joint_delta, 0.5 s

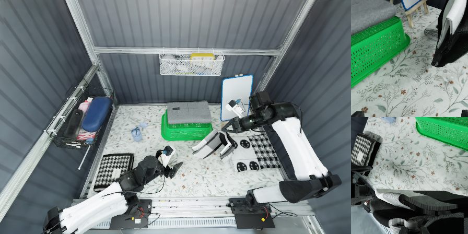R joints 9 82 99 -83 -39 -4, 261 -152 319, 20 68 -70, 44 -70 -56, 9. L joints -54 35 23 -8 -5 -2, 180 85 188, 62 -70 -35, -74 -67 2, 80. Camera -131 90 864, 65 -1 -76, -1 -100 1

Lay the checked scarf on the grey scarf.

R499500500499499500491 L506549454737595531501
